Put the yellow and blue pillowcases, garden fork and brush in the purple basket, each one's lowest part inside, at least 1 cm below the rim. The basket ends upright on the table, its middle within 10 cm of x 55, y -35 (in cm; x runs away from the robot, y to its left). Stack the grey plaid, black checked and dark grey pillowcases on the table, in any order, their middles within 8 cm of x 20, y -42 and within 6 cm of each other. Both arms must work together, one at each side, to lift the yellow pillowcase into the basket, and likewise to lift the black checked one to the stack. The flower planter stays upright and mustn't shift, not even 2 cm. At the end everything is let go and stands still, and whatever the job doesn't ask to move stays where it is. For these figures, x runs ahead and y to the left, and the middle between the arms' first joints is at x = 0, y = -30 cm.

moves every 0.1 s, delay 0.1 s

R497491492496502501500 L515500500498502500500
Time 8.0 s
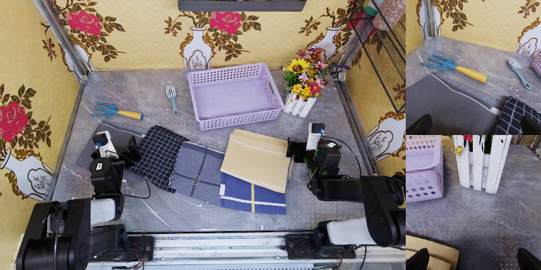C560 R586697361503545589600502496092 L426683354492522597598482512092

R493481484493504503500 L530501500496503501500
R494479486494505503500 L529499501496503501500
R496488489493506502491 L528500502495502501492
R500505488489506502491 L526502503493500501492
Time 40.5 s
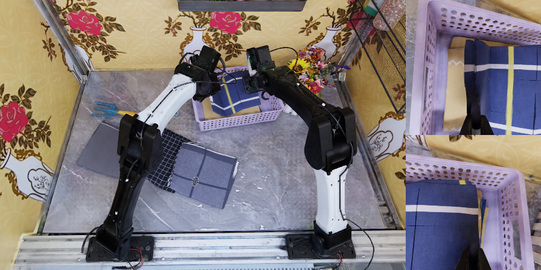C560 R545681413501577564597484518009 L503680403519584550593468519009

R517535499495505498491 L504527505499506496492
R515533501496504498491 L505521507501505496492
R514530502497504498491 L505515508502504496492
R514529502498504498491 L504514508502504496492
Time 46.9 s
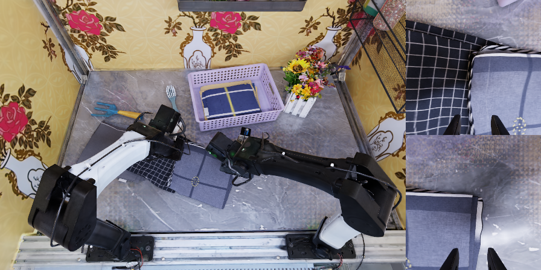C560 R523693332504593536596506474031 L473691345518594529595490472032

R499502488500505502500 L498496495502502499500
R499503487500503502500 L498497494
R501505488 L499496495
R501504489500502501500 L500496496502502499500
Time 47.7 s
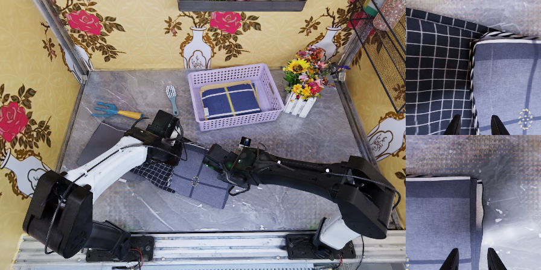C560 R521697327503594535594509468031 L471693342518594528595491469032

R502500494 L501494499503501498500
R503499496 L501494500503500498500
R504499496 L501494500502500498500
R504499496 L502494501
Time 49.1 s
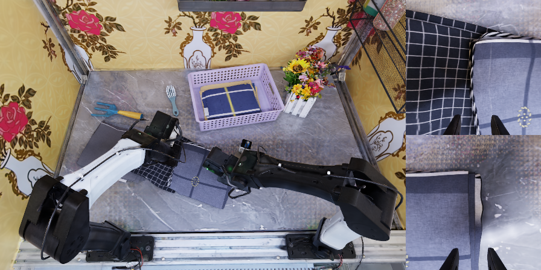C560 R521697325503594535594510467031 L471692342519593530595491469032

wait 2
R500505501 L500505500
R500510501 L501510501
R498521501 L501522501500501500500
R496530503 L501533500
R494533504 L500536500
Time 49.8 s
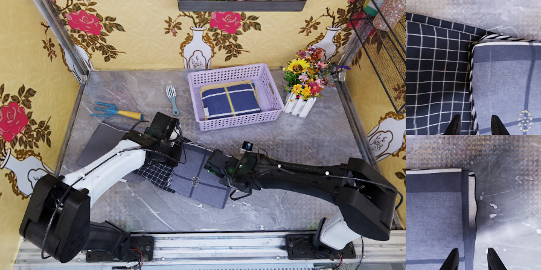C560 R523700324504594535594508467031 L471694342520593531594491468032

R493532504 L501531501
R492524505 L502520504
R492518505 L502515504
R494513505501501501469 L501511502501501500468
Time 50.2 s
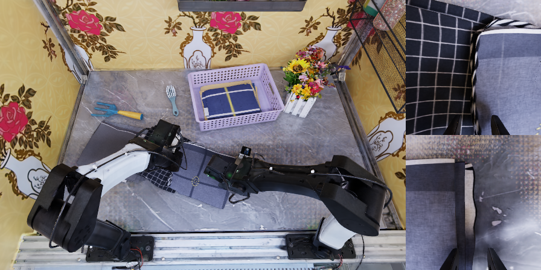C560 R523708324504594534594508467031 L471702342520593530594490468032

R495510503500501501469 L500510499500501501468
R498511501499501499488 L496510497498500503488
R498510501499500499492 L496510496498500503492
R498510501499500499492 L496509496497500503492
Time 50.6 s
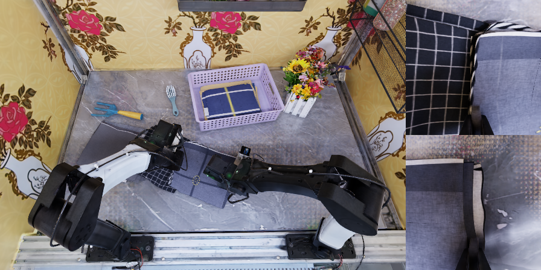C560 R522708325503593536594510466009 L473703343522592532594490467009

R498510501499500499492 L496509496498500502492
R496503501 L498502495498500502492
R495496501 L500494494498500502492
R493481502 L502480493498500502492
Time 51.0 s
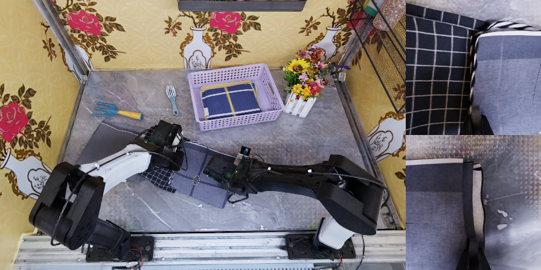C560 R522708325504593536594509466009 L473703343521592532594490467009

R490468503 L505466492497500502492
R489463503 L505462493
R489465503 L506462493
R492474502501499503492 L504475493
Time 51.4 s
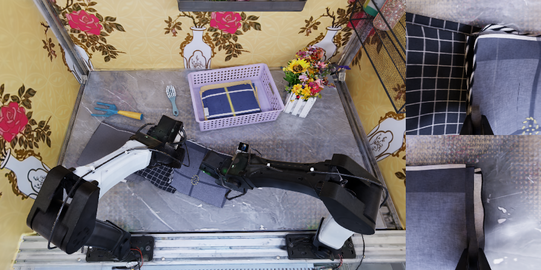C560 R520703326506594534594506466009 L474697343519593531594492467009

R495481500501499503492 L502484493
R497485500 L500489494
R496486501501500503492 L501489495
R496487502501500503492 L501489496
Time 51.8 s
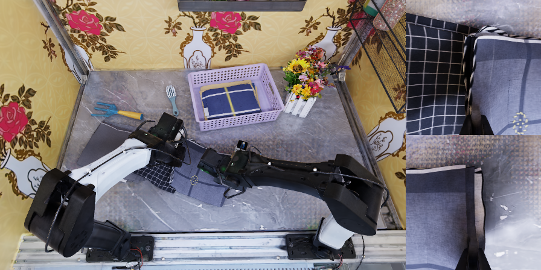C560 R520700326506594534594506466009 L474694342518594530594492468009

R495487502501500503492 L501489497
R495488502501500503492 L501490498
R496492502 L501494498
R498496501 L501498498
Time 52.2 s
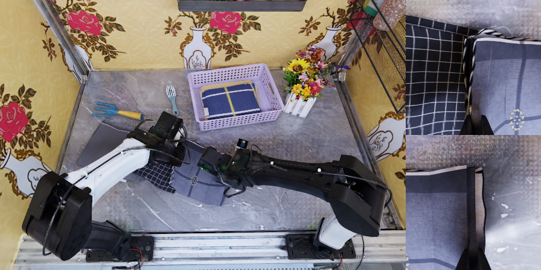C560 R519697326504594535594508466009 L474692342519593530594491468009

R500500501
hold
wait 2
R500490501501500503492 L504495498499500497492
R500480501502500505492 L507490497499500495492
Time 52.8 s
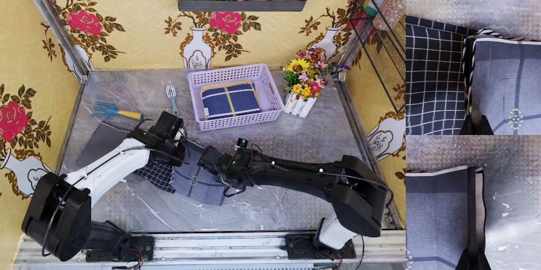C560 R518697326504594535594509466009 L474691341519593530594491467009

R509469499503498507492 L519484494498499492492
R519464498503498507492 L529480490498498491492
R522475498501498503492 L526484492498497493492
R535492495499498498492 L528487492499496495492
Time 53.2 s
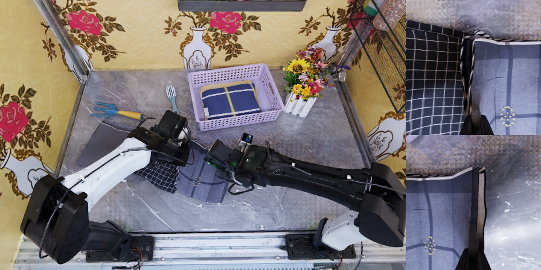C560 R519685326493592539593521469009 L480687339525593529593486467009

R543505492498497495492 L530491490498494498492
R552507490498496494492 L537493488498493499492
R537503494499497496492 L525498494498493500492
R535502496500496497492 L522505494498492502492
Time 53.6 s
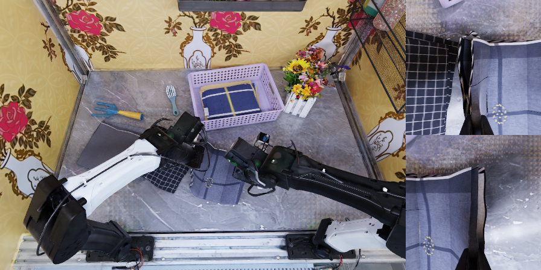C560 R531683323492592538593520470009 L493681335529591529592481467009

R538506495499496496492 L524507493498491502492
R548508493499496496492 L534505490498492502492
R534506495500496497492 L525504494499494501492
R533507496500496496492 L523506494499493502492
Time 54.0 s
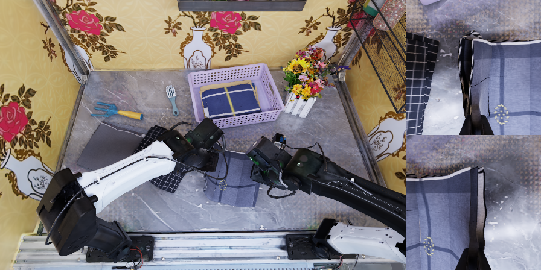C560 R542682321491592537594520473009 L503681332528591530594481471009

R535510495500495496492 L525509493498492502492
R543511494500495496492 L534509490498493502492
R536523495500495497492 L528517492498494501492
R525534497500495497492 L517524495499494502492
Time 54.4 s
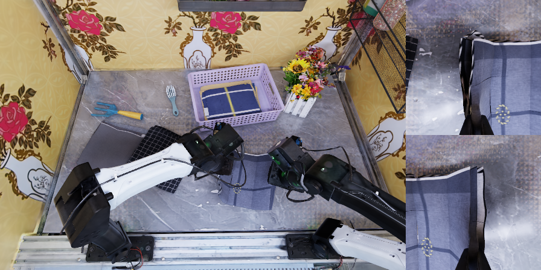C560 R556683319490592538595520476009 L514681329527591531595480475009

R514538500500496497492 L507526498499495502492
R506533504502497500492 L501530501499496502492
R501526508504498502492 L497532505500497501492
R500523508504498503492 L494533506500497501492
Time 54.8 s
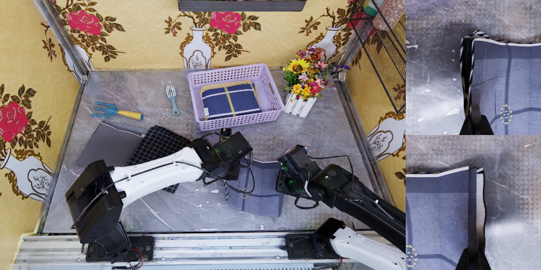C560 R561693317494594534596515478009 L516686327525592530596481478009

R500520508503499502492 L495531507
R499517508504499502492 L496526506
R498513508504500502492 L497522506
R498512507503500502492 L496521506
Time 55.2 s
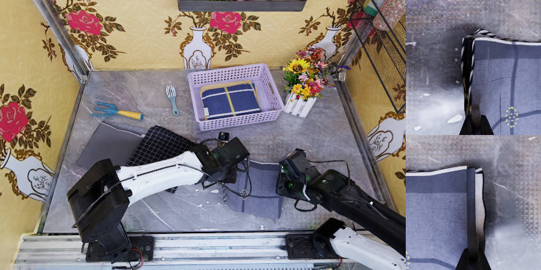C560 R562699317493594535596515478009 L515691327525592530596481478009

R499511507503500502492 L496521506
R500512506 L495523505
R500514505 L495523504
R499514504 L495523504
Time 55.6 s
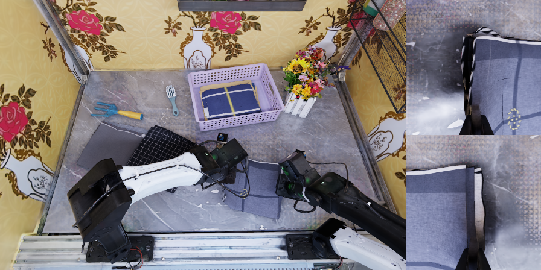C560 R562701317493593536596516478009 L514694327525592531596481479009

R499511504 L496520504
R498508504501499501520 L496517504500500502520
R498506504501499501520 L497515503500500502520
R498506504501499501515 L497514503500500501516
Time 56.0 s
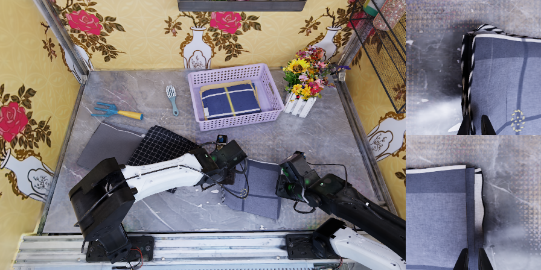C560 R563703318492593537596517478020 L514696327525592530596481479019

R499507501 L496514504
R500507500 L496513505
R500507498 L498510505
R500505498 L500504506
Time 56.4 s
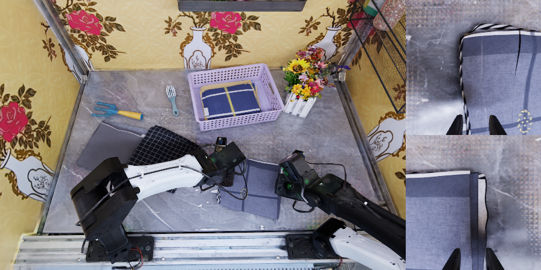C560 R562704319492592538596517479027 L513699327524593529596482478028

R499503498 L501500505
L501499504
L500500502
hold
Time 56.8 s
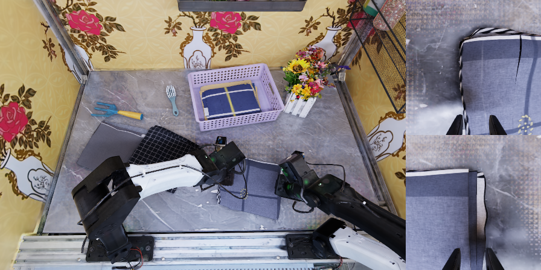C560 R562704318492592538596517479027 L514699328525592530596481479028

hold
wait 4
R501487500 L498490500
R501475500 L498479500
R489463503500501500500 L488470504500501501500
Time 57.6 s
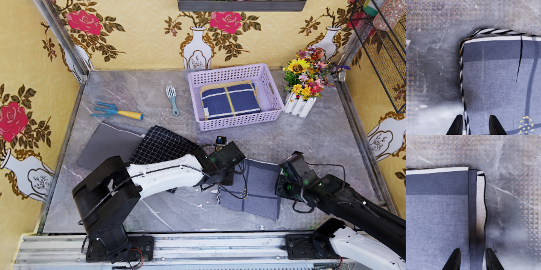C560 R562704318492593537596517479027 L513699328524592530596482479028

R476457506501502500500 L480460510501502500500
R466470506499504499500 L470464515502504499500
R465485507498508498500 L465472515502506499500
R466496508498511497500 L464483512501508499500
